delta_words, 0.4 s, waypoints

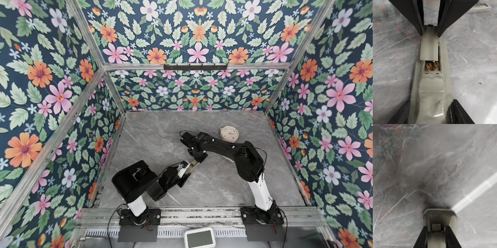R 69 858 436, 7 98 17, 71 7 -70, 23. L -4 887 359, 60 52 61, 71 0 -70, 49. Camera 901, 0 77 64, 100 0 0

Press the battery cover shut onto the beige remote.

R right 6 down 9 near 21 tipnear 3 tipright 3 close 11 L right 0 tipaway 0 close 43
